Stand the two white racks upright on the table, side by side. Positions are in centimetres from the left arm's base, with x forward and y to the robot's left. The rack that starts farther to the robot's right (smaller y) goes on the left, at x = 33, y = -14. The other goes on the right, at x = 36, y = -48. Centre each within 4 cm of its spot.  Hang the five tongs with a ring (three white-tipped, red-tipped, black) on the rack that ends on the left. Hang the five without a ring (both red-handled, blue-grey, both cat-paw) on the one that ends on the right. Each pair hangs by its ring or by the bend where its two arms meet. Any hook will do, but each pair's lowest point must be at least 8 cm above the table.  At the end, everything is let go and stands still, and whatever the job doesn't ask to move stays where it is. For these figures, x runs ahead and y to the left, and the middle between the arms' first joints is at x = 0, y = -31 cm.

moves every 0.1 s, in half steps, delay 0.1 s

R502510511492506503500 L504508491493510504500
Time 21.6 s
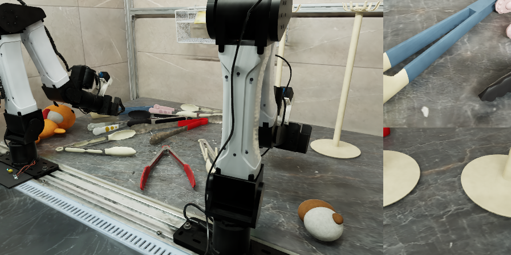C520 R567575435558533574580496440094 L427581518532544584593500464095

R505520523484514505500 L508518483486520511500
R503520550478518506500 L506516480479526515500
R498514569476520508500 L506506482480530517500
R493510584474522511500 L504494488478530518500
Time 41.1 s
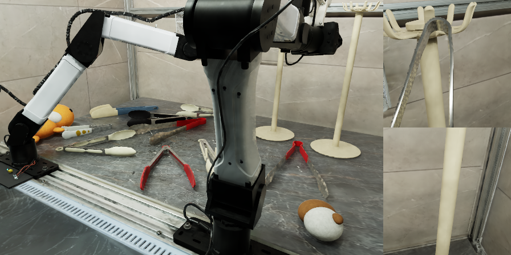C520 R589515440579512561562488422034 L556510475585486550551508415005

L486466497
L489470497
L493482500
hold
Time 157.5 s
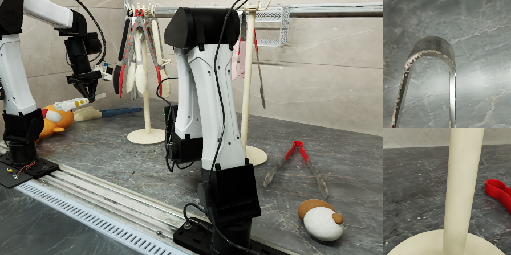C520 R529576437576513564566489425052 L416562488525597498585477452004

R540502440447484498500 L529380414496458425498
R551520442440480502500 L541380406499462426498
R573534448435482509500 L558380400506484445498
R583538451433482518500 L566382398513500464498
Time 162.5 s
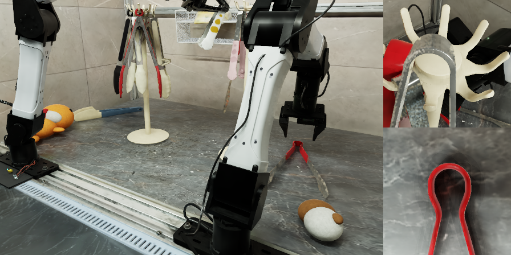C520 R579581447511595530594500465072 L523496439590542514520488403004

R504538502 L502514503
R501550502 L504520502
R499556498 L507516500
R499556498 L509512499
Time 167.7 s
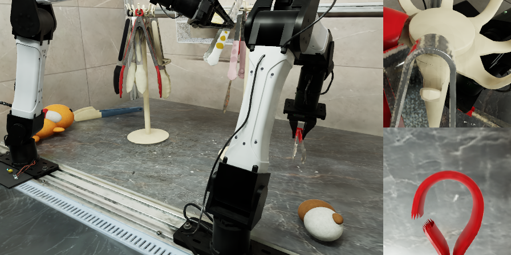C520 R575571440502596529595508468020 L528510440589542514520488403004

R464290473583478489490 L500504500502500477498
R445310461583478489490 L494500499503500486498
R442314463581478487490 L494498499503500493498
R439310467582482484490 L493498500502500499514
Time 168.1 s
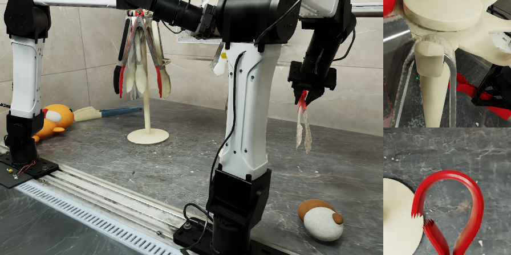C520 R568547429500583556596516475020 L529511440593533514519488403004

R439304467581486483490 L490498499500500500513
R437306463582488480490 L490498499500500500509
R435308460582490480490 L490498499
R432320467575490477490 L470490497
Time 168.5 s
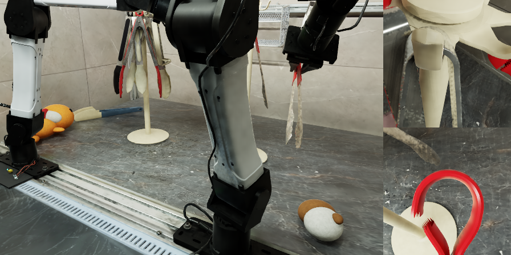C520 R559524419504561579596519481020 L529512440593534514519488403016

R432324474570490473490 L452482495502500499500
R431334484565490469490 L425474492500500500500
R435340486562490467490 L409472493
R437354501556486465490 L383484497500498507500
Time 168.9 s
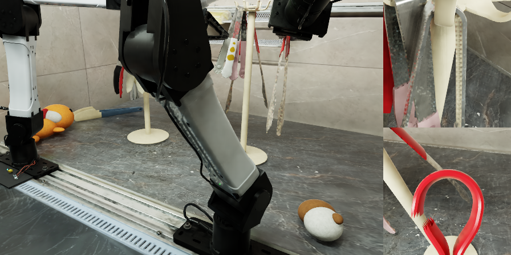C520 R549507413507541591597517485020 L519510440593534514519488403016

R440364516553480465490 L368494504500498514500
R453392541542474469490 L353506518499496522500
R469416557534472472490 L345516528498494527500
R486436561527476476490 L340534538497492530500
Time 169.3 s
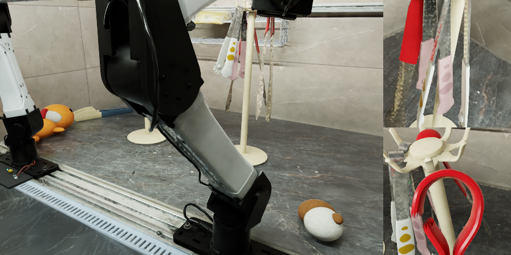C520 R541499416499530595599512497020 L496505441592537515521488403016

R493440556524482478490 L340548542497490533500
R490436541526486477490 L341562544496488535500
R488432531528490478490 L346568544497486537500
R489420516532492476490 L350572550499480536500
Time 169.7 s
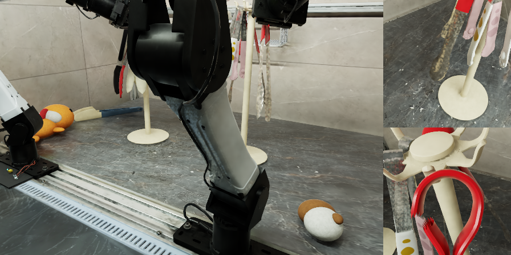C520 R541503424491535593599516504020 L470508449586546523531490405016

R492416510534494474490 L356576556499476536500
R493418507532496476490 L364576570502470537500
R493418507532494476490 L375574580502464537500
R491418505532494476490 L391574593501462539500
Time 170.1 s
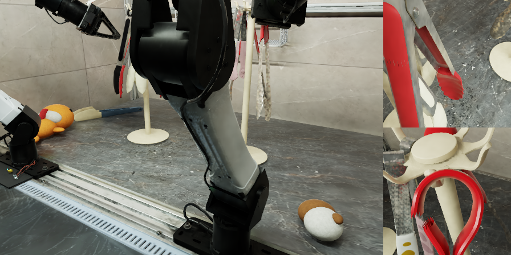C520 R541503424491535593599516504020 L446515462573554541550497414016

R491416505533494477490 L404574604499462543500
R491418505533494477490 L425578615493470546500
R491420505531494478490 L444582619486478546500
R493434504526496481490 L464592624478490544500
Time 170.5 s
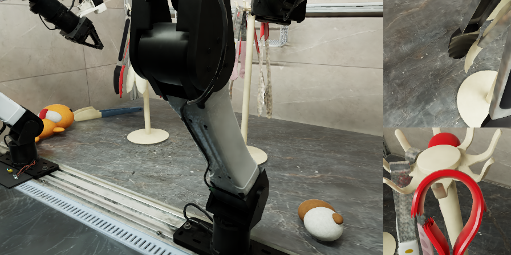C520 R540498425491529595599511507020 L431525482547568556570509429016

R500456504518498487490 L474592622473498540500
R506480506509500492490 L483584621472506531500
R509492506505502497490 L488578621474512526500
R508500505 L488574618477516516500
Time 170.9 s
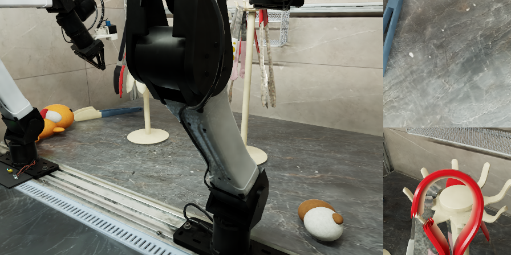C520 R539493425490522597600504509020 L426543503528586542571511431016

R508504505 L493576617479516511500
R507508503 L495576609480518505500
R504512502 L497572605480518503500
R504512502 L496564596486516500500
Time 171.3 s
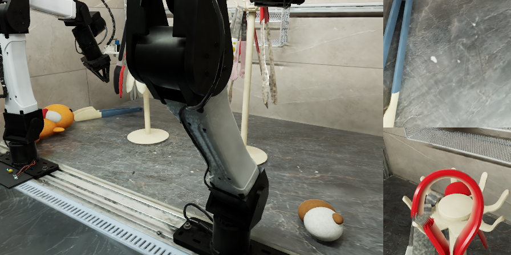C520 R540492425491520597600504509020 L423558522523593529567507426016

R504510502 L498560591489514497500
R504510502 L497560575491512496500
R503510501 L500560568492512495500
R501508502 L500558554492510495500
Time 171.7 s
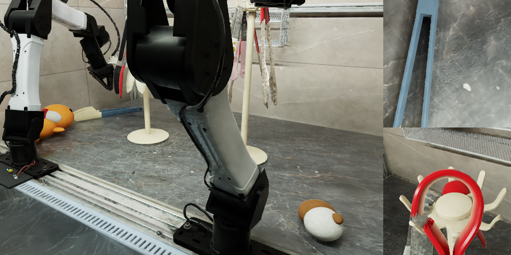C520 R540492425491521597600504508020 L421568536524594524563504422016

R500506500 L502556546494508494500
L503552531494504494500
L503548524495504496500
L503540512495502496500
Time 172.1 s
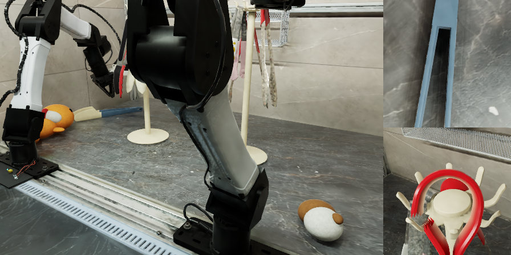C520 R540493426492522597600504508020 L421576541525594522561503421016

L501538502492500495500
L500530496491500496500
L498530489489500497500
L498530489487500498500
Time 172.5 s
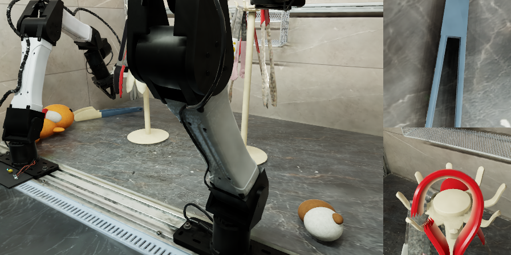C520 R540493426492522597600504508020 L421577543525594524560504420016

L500530488487500498500
L499530487486500497500
L499528487487500498500
L498522489489500497500
L498512489492500498500
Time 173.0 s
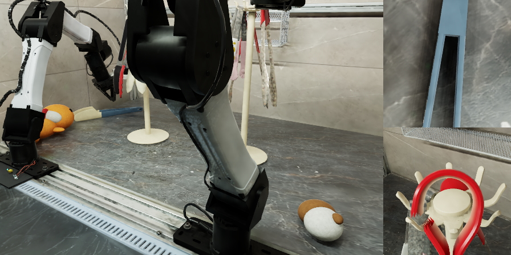C520 R540493426492522597600505508020 L421580543526594521560501420016

L499504491
L501500494
hold
hold
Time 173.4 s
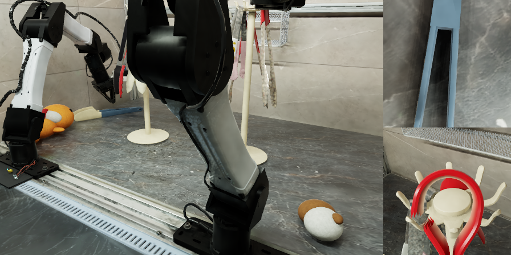C520 R540493426492522597600505508020 L421581542527595519560499420016

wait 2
R502500503 L505510504
R505504509502500496490 L507520507500504500500
R506512513 L508534509
R504518518503502498490 L511544510
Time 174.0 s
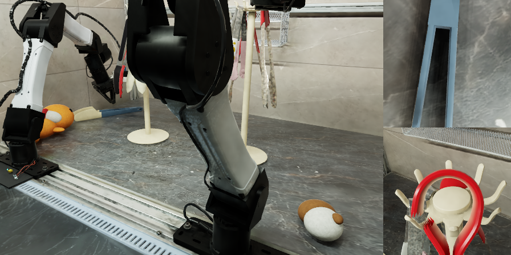C520 R541495426491523597600506508020 L421583542527595517560498420016

R502514518 L511544510
R501506516505502497490 L510542508
R502498511507502496490 L508538509
R504494510507502496490 L508536509
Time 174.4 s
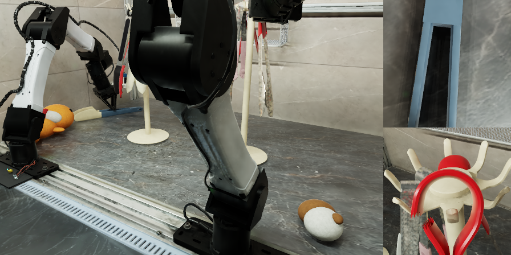C520 R540500428490524597599507508020 L421590542527595516560497420016

R503496508507502496490 L507530507
R503494508507502496490 L507528507
R501496509507502496490 L506522506
R501494509507502496490 L508520505
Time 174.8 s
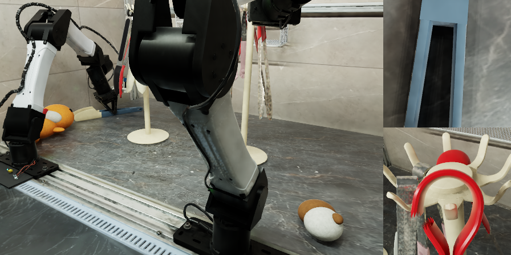C520 R540502429490524597599507508020 L421593542527595517560498420016

R501496509507502496490 L507514503
R501496506505502497490 L507510503
R502492503505502497490 L507508503
R502486503505502497490 L506508501
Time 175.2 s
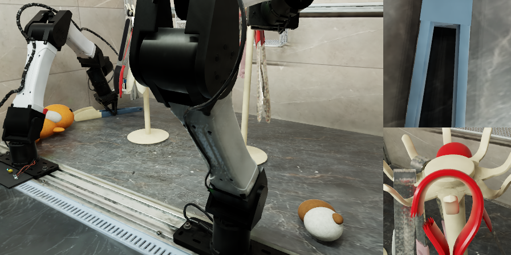C520 R540504430490524596599507508020 L422594543527595518560498420016

R502484503507502496490 L506508501
R502484503507502496490 L504506500
R502484503507502496490 L503506498
R501488502505500497490 L501506497
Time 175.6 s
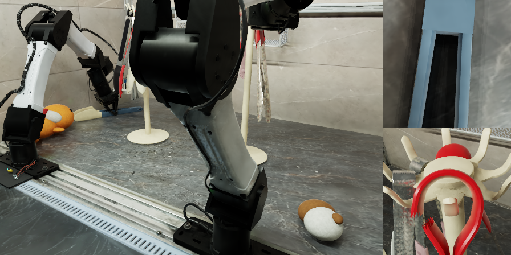C520 R540503430491523597600506508020 L422594543527594519559499420016

R501492502 L500500496498500501494
R500496500 L500496496498500501494
L499496494498500501488
L499496494498500501492
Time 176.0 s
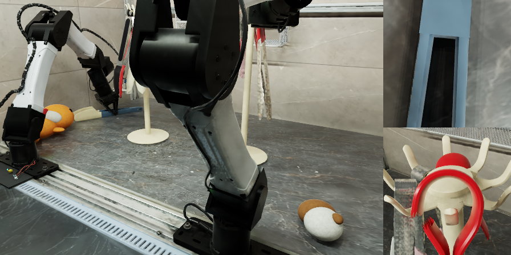C520 R540502430491522597600505508020 L422594543527594519559499419005

L497496495
L497496495
L497496495
L497496495
L498496497
L498496497
L498496497
L498496497
L498496497
L498496497
L498496497
L498496497
L498496497
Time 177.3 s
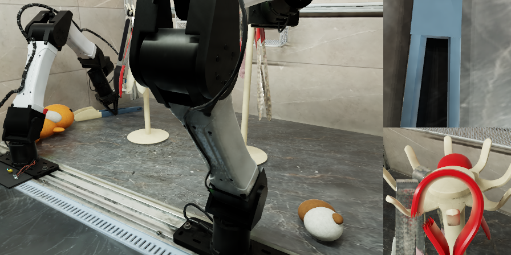C520 R540502430491522597600505508020 L422594543527594519559499419005

L498496497
L498496497
L499496498
hold
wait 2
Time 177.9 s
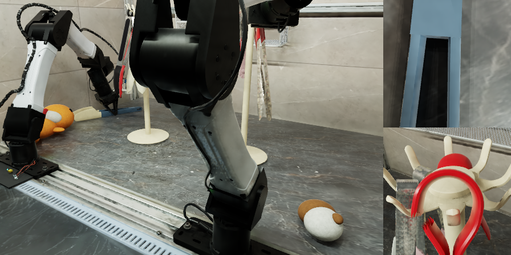C520 R540502430491522597600505508020 L422594543527594519559499419005

hold
hold
R501502502 L498480497498500501496
R502504503502502499490 L496462490494500501496
R503508508 L497430492495500503496
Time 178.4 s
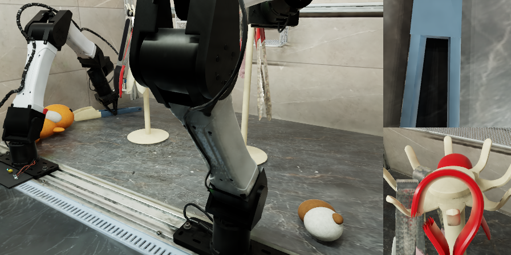C520 R540502430491522597600505508020 L422593540526595514559496419005

R504512510 L498402501
R505512511 L505366509508496502496
R504508514505502497490 L510340513516496499496
R504508514511502498490 L514322500522492501496
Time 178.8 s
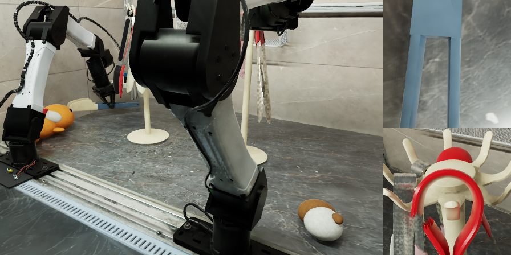C520 R540503431491522597600505509020 L421580539523597512559496420005

R503510512518502498490 L518318487524490501496
R502510511521502499490 L517324463527486502496
R501504509525502499490 L517328454529484501496
R499506510523502500490 L513334445533484501496
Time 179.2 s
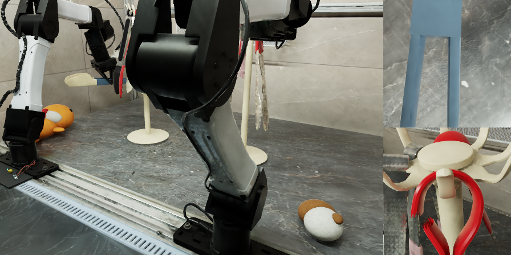C520 R540508432491516598600505508020 L424554531520596522561505421005

R499516510519502500490 L511336446538484497496
R500512507511502503490 L510340440543484497496
R501512506 L510342437546484495496
R501510506500502504538 L512342436552486493496
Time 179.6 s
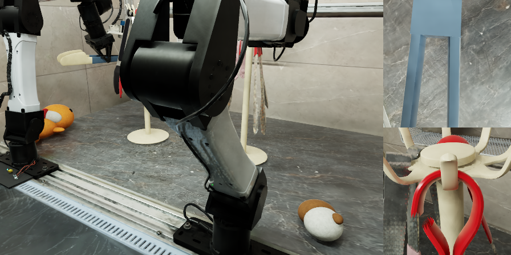C520 R540509433491508599600504508020 L427532517517591537563519425005

R500510504499502503538 L512340436556488491496
R500512504499502503528 L513338438561490488496
R502516503 L515334441566494485496
R502516503 L522332444570498480496
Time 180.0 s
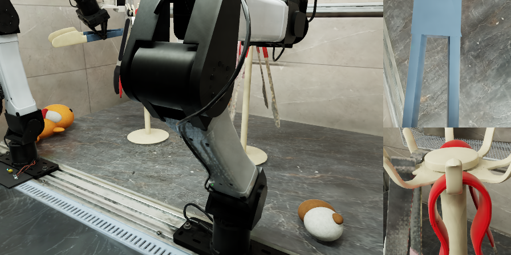C520 R539509433491507599599504509056 L430511501520580557561535430005

R504510502 L527328445571500475496
R500508481497496502500 L542330443569504467496
R496510463495492503500 L555332440565508460496
R499514434493494504500 L579352434554514455496
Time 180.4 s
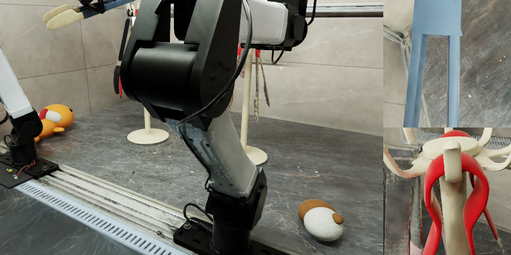C520 R540510430491507599599505509056 L438489483536557574553552433005

R504520415490498506500 L598368430544516449496
R516548408480514510500 L616398426529518449496
R524574410472530515500 L627416424519516448496
R526614425456544520500 L636434423511512449496
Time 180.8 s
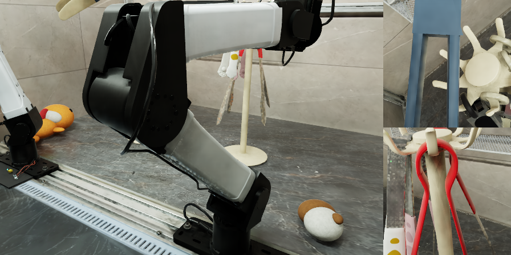C520 R544511417501510599600506498056 L453481468556543571546555431005

R529636437445554522500 L643446419504508450496
R530652442437556520500 L646456417498502447496
R527658434432556519500 L645460415493498443496
R523640422432552516500 L645464415488492439496
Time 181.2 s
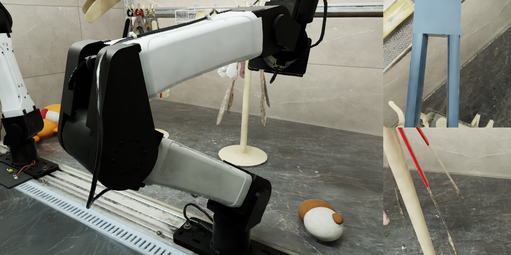C520 R546530407526537589594510469056 L477481450569534564544551426005

R519620417437548516500 L642464414485488434496
R519602420443544514500 L639470416480484430496
R516588427449538513500 L634474417476482428496
R510572437457532510500 L622480424474480427496
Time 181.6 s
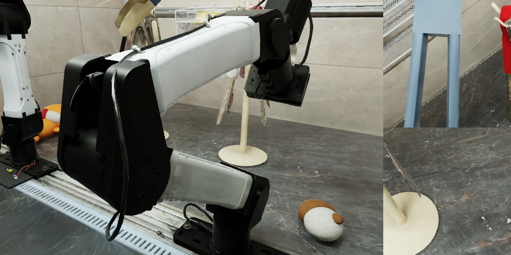C520 R548543399537557573587506451056 L495485436573525564551541425005

R508560445463528509500 L617488430470478429496
R505548462472520508500 L605494442468478430496
R502540473476514508500 L596494450470478432496
R500530481483510506500 L585494471471482438496
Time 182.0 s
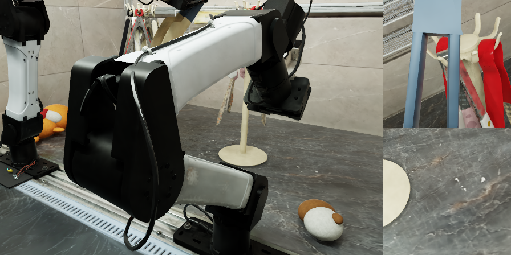C520 R549548394542567561582501442056 L513494424573517567562527426005

R500524486487506506500 L580492485471484442496
R500518488491504505500 L568486512476488454496
R498516489493502504500 L560482529480490460496
R499514491493502504500 L549478545484490467496
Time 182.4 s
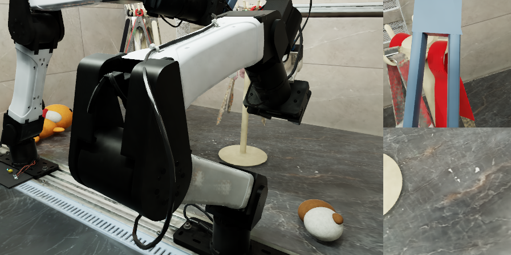C520 R549550393543569559581500441056 L524500423571513570568515428005

R497512492493502504500 L543474546487492471496
R499510494495502503500 L537474533489496474496
R500508496 L532474525490498476496
R501504497 L527474514490498476496
